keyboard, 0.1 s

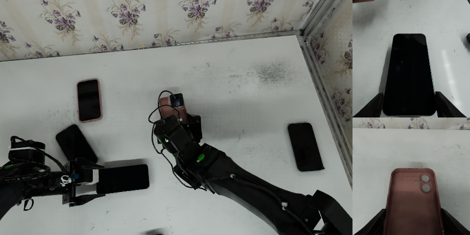R -6 675 264, -17 62 76, 98 3 19, 75. L -214 706 94, 79 60 12, 13 3 -99, 71. Camera 761, 0 93 37, 100 0 0

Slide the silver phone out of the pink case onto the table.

R> x19 L> x14
